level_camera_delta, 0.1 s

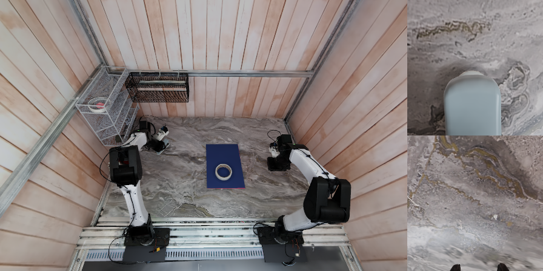R 375 808 420, 0 99 17, 100 0 1, 29. L -255 852 593, 31 88 37, 82 -5 -57, 27. Camera 892, 0 78 63, 100 0 0

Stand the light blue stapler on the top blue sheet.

R500500500500500500501 L499474504505500501473
